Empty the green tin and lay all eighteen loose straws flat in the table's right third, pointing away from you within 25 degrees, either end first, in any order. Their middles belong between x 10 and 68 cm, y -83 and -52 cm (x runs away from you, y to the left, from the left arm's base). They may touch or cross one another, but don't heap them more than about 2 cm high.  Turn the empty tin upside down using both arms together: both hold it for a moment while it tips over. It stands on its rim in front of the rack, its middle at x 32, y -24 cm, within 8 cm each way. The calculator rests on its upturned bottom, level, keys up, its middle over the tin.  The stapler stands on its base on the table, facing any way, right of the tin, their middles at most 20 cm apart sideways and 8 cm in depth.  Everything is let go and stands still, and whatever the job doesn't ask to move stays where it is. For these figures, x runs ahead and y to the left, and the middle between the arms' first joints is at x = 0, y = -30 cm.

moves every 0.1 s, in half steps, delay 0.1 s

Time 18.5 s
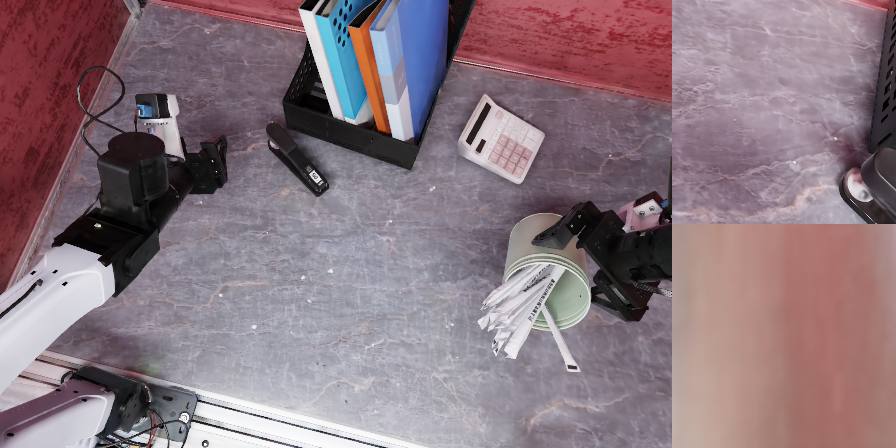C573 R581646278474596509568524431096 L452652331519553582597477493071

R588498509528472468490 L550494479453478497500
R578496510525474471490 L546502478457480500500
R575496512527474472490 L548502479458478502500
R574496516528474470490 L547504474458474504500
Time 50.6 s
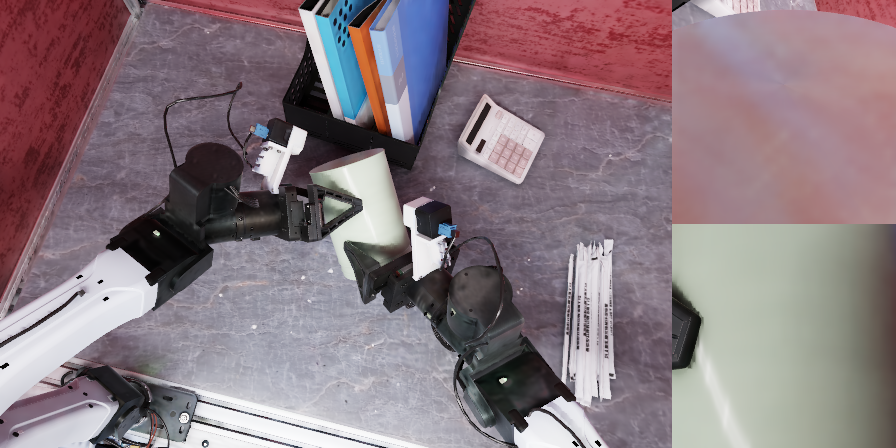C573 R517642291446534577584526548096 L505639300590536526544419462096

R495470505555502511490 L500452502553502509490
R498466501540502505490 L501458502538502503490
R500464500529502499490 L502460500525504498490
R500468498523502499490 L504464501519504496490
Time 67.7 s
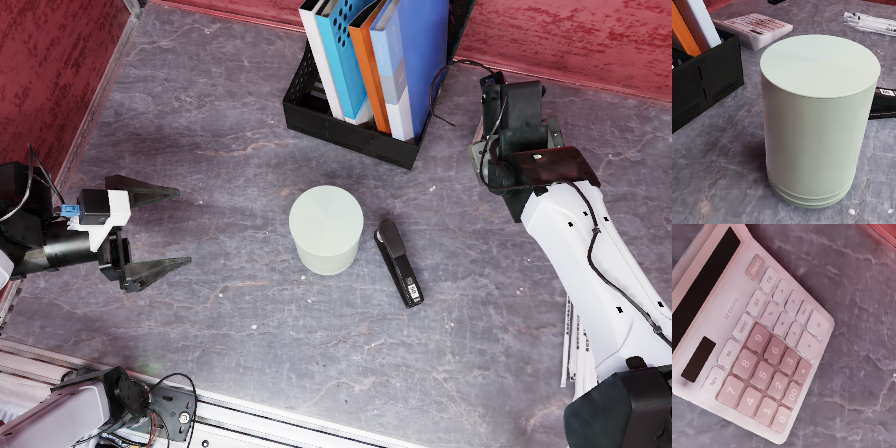C573 R575655329544573553583444509080 L452638292594525524525499403097

hold
hold
hold
R490518526508502510500
R482532551516504518500
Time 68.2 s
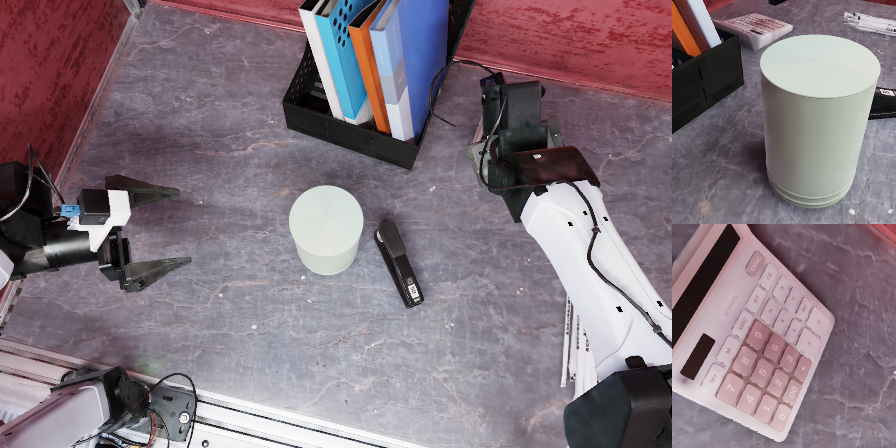C573 R575655329544573552583444508080 L452638292594525524525499403097

R479532555520504521500
R472536565524504526500
R470532575530506530500
R473522572528506527500
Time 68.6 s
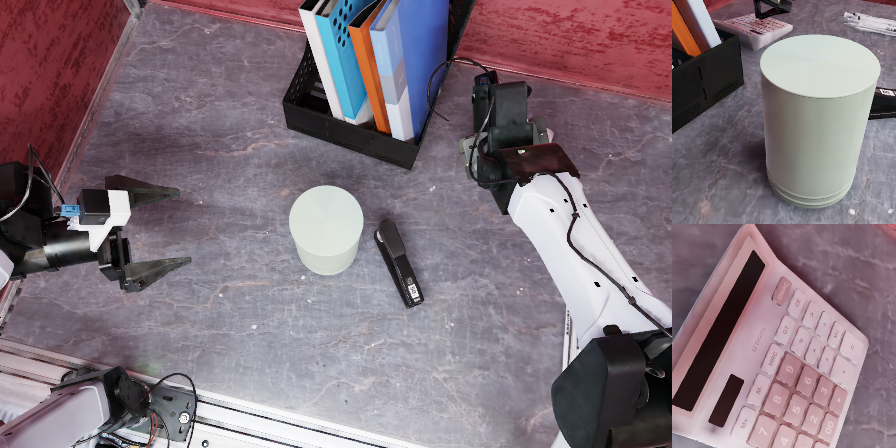C573 R573663336540573554587450503080 L452638292594525524525499403097

R482532566523504524500
R491534553518502519500
R497532549517500514500
R496526540514498512500
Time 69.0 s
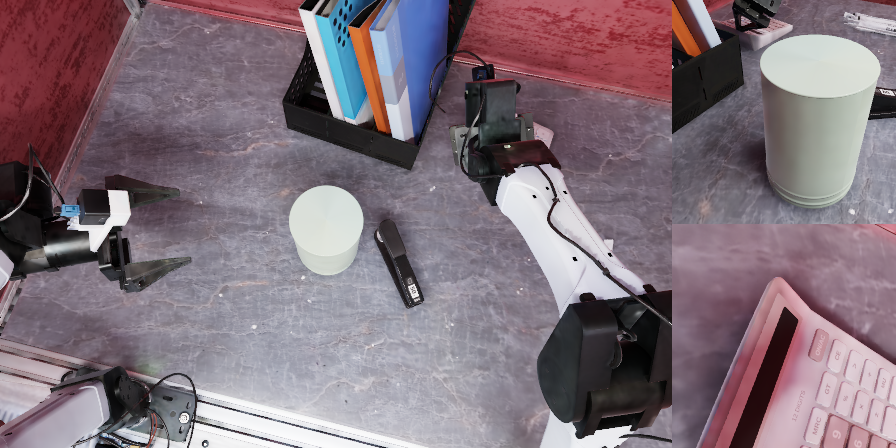C573 R572670344536572559591458496080 L452638292594525524525499403097

R496520534512498509500
R497512530510496509500
R497510528511496507500
R498508524509496506500
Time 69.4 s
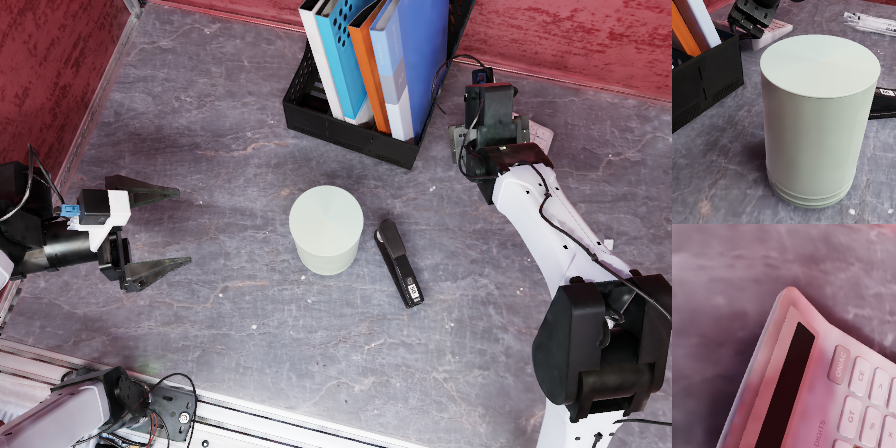C573 R573675347535572560591460494080 L452638292594525524525499403097

R495504521509496506500
R493506519507496506500
R495506519507496504500
R497508520505496503500
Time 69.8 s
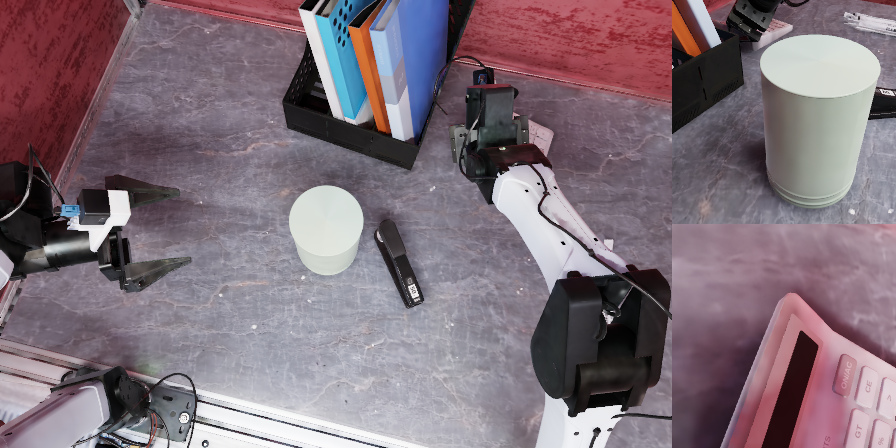C573 R573677348535571561592461494080 L452638292594525524525499403097

R497510520505496503500
R498506518505496503500
R495500513505494503500
R493496513505494503500
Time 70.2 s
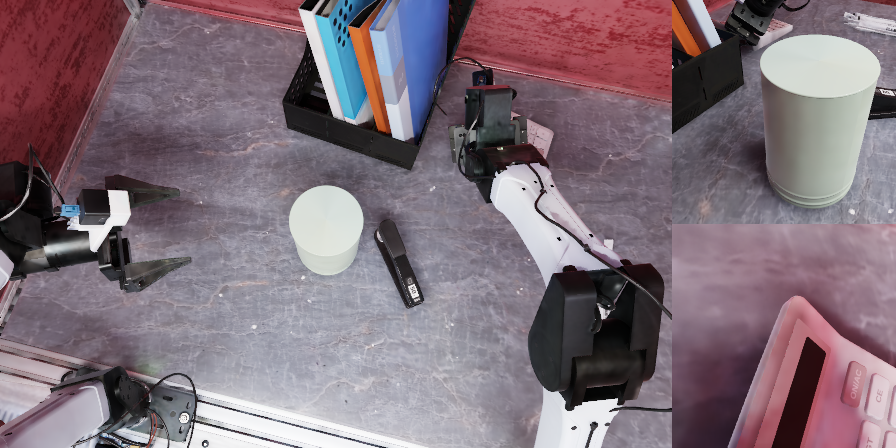C573 R574679349535571560592461493080 L452638292594525524525499403097

R493494513505494503500
R493496511505494503500
R493494511505494503500
R494496509503496503500
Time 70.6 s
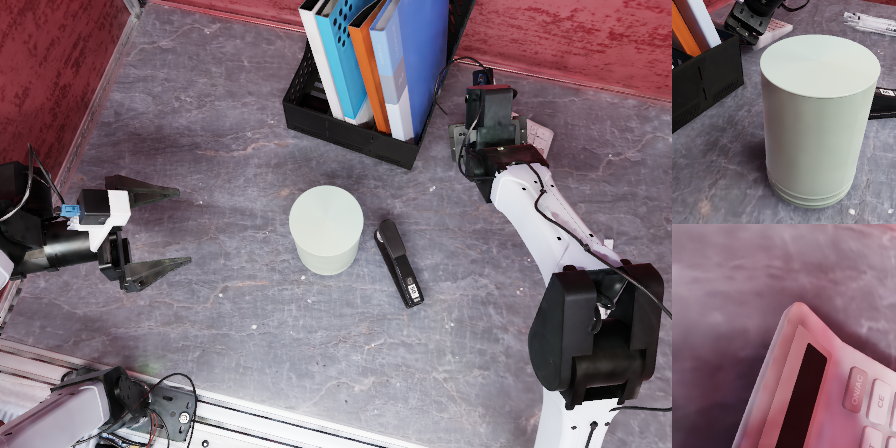C573 R574679350534571562592462493080 L452638292594525524525499403097

R497498503
hold
hold
hold
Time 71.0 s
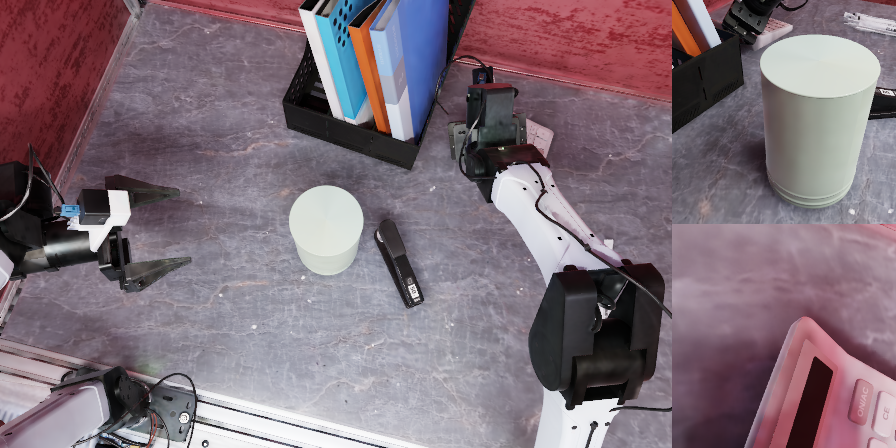C573 R573678351533571563593463494080 L452638292594525524525499403097

hold
R516500492499500494465
R533500483497498487465
R547500474496498483481
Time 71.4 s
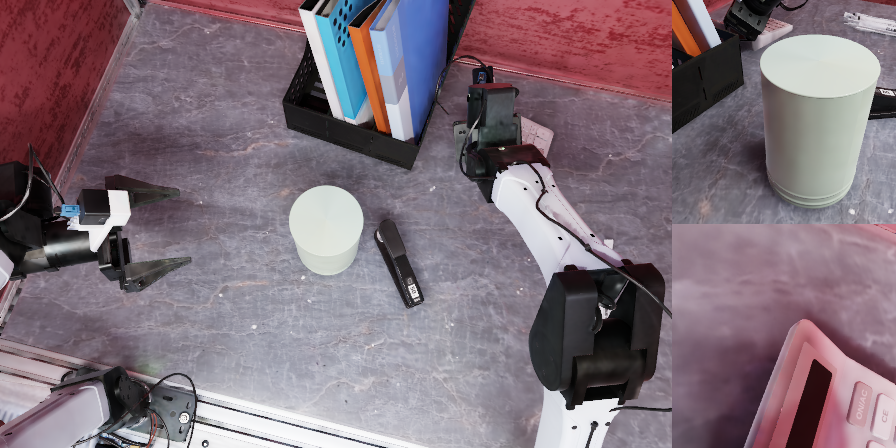C573 R574679351533570563592462495055 L452638292594525524525499403097

R556490470495500478500
R560472473500500475500
R563468470498502475500
R561466469500502475500
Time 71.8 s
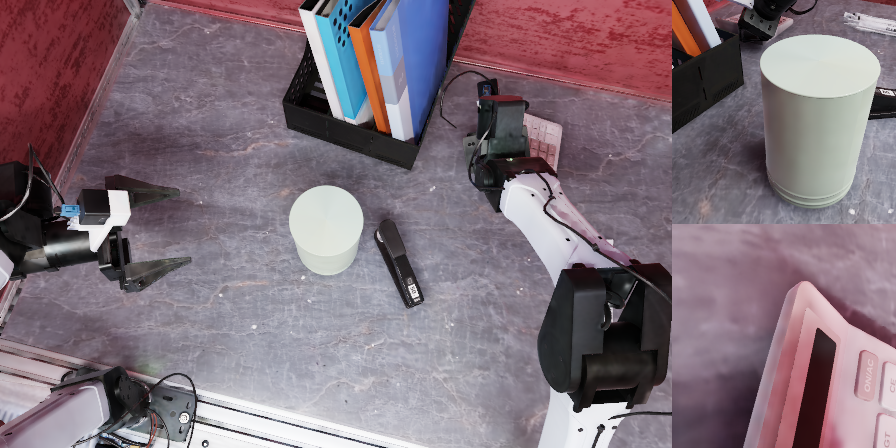C573 R580682347536570561589455499046 L452638292594525524525499403097

R556464472500502475500
R542462481503502480500
R520464493503502486500
R502466500504502491500
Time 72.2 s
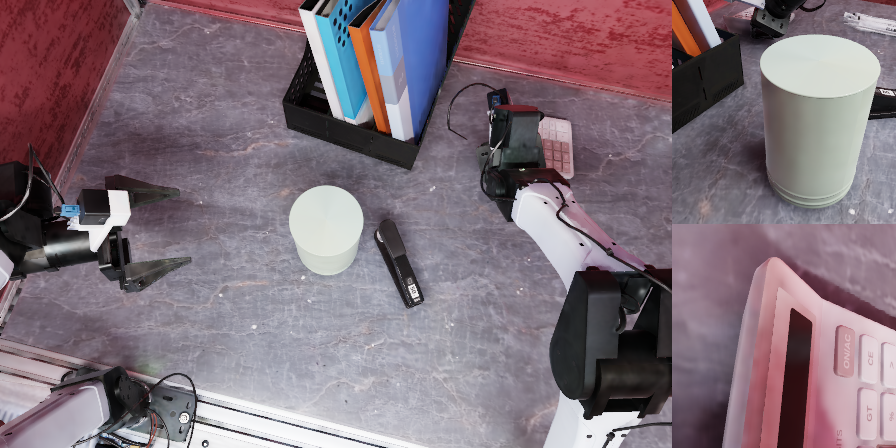C573 R587683344541568560585448501046 L452638292594525524525499403097

R495470505506504493500
R497470503506504493500
R494472507506504493500
R489474510505504495500
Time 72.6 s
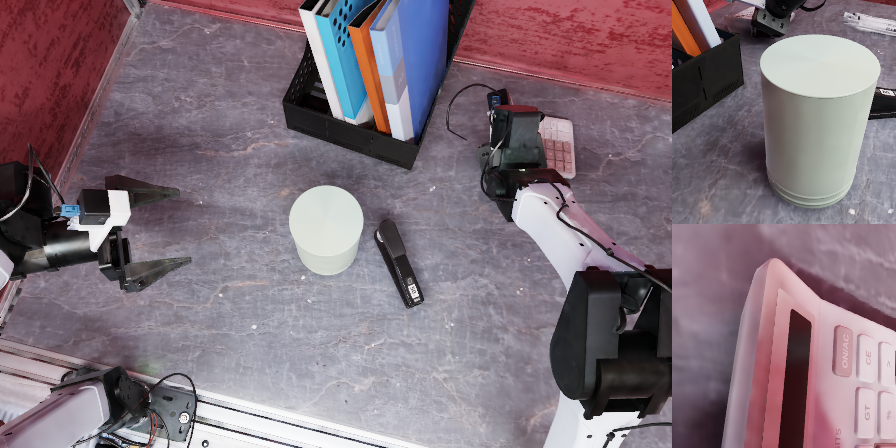C573 R587683344543568560584446501046 L452638292594525524525499403097

R485478513505504495500
R483484510505504497500
R487496503
R490504498
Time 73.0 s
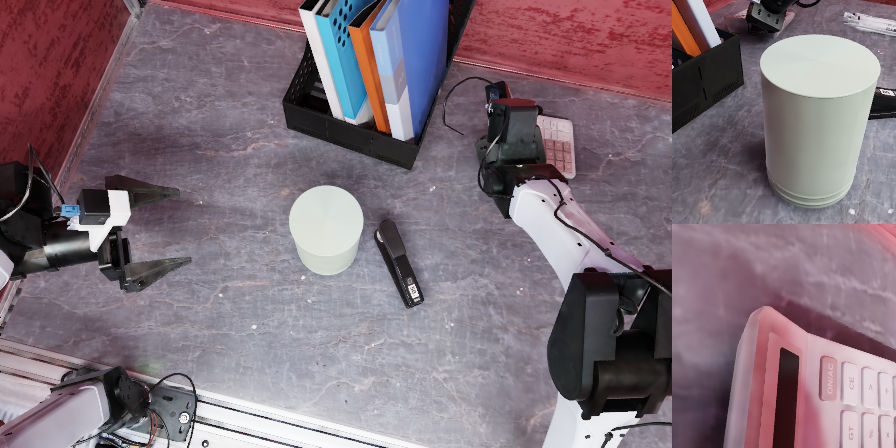C573 R585679346543565562584445499046 L452638292594525524525499403097

R497504497
R497504497
R497502497
R497502497
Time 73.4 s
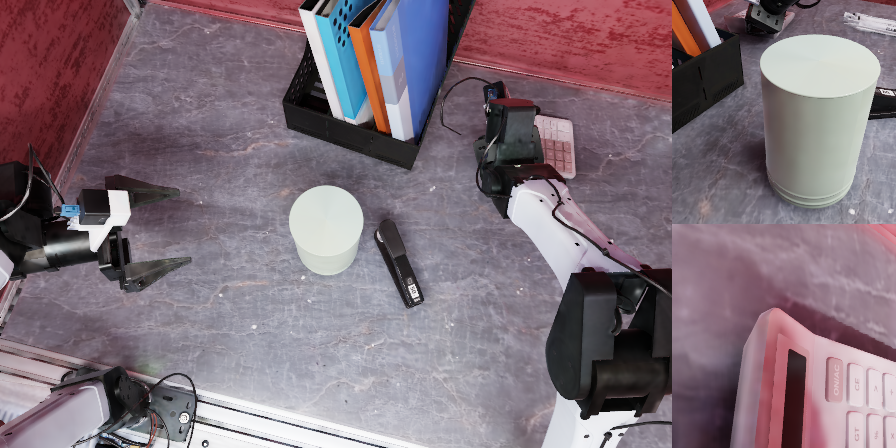C573 R585679346543565562584445499046 L452638292594525524525499403097

R497502497
R497504495
R499504496
hold
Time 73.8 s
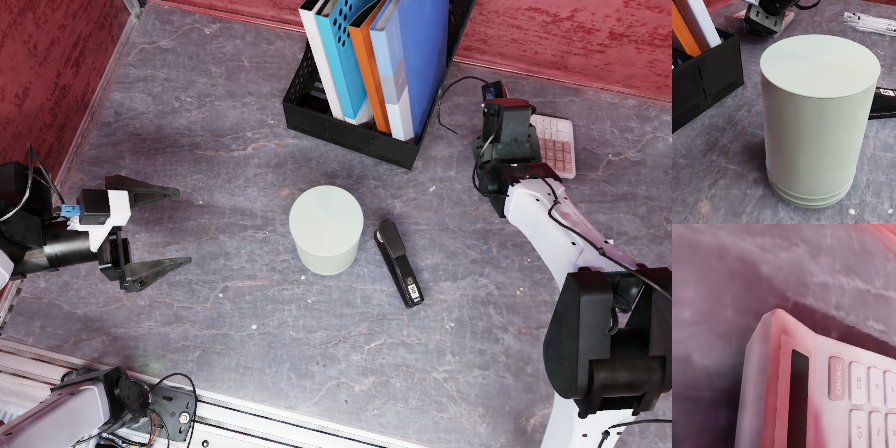C573 R584679346545565562583445498046 L452638292594525524525499403097

hold
hold
hold
R495504503498502500460
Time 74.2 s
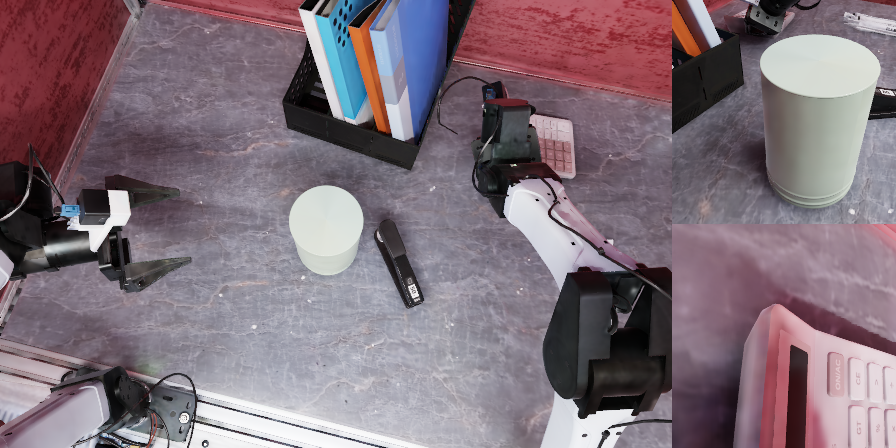C573 R585680346545565561583445497046 L452638292594525524525499403097

R490508506498508500460
R490506506500508500481
R493504502500504500484
R497504497498502500484
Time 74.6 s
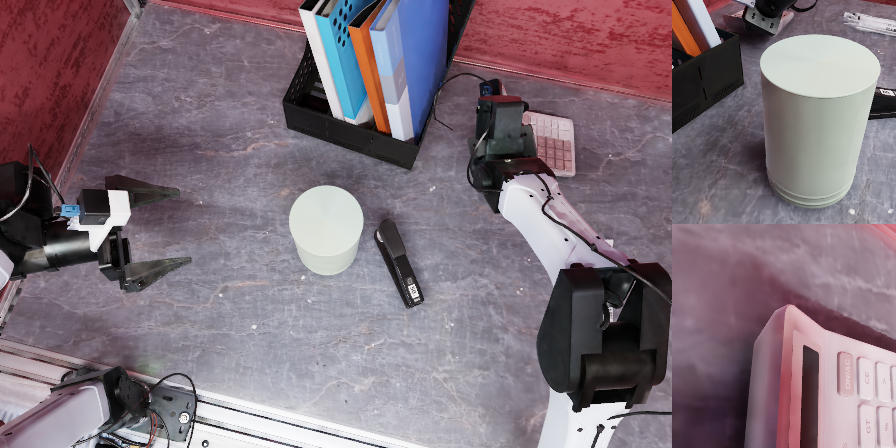C573 R584680347547565560583444495022 L452638292594525524525499403097

R499504498498500500484
R502492490
R506480485
R515452471
R523426456
R522428460
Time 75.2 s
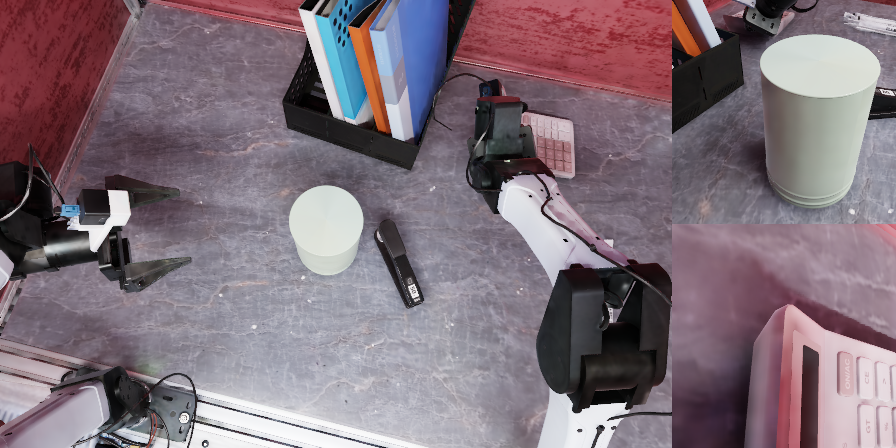C573 R584680345548566559583444495022 L452638292594525524525499403097

R515430479
R513438499510498500490
R508450502508498500490
R506450501510498500490
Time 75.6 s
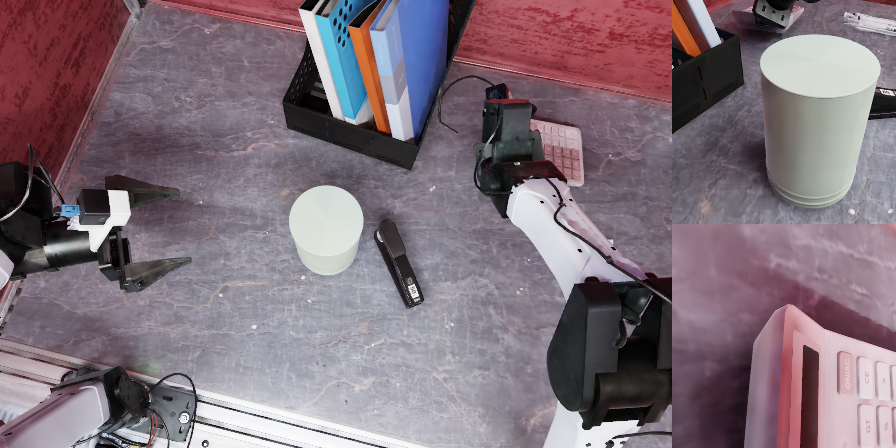C573 R585677341548568556583444497022 L452638292594525524525499403097

R508450502510498500490
R507450504510498500490
R504458507510498500490
R502476507506498499490
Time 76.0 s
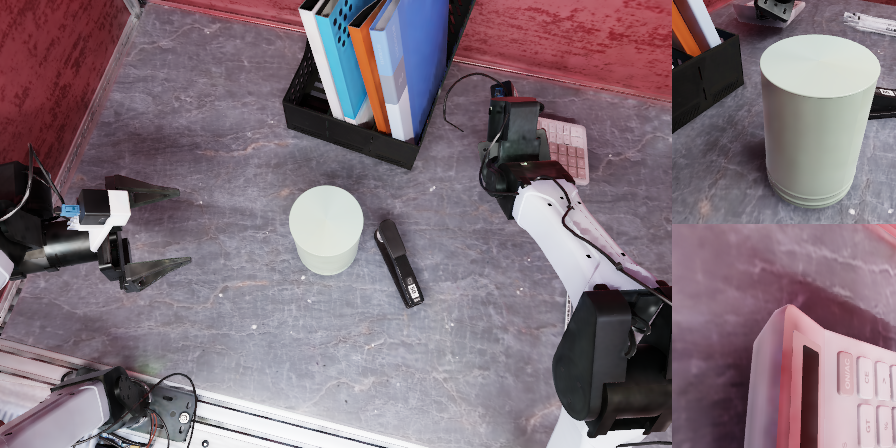C573 R586673341547567558583444496022 L452638292594525524525499403097

R499494506
R497506503
R497506503
R498506501
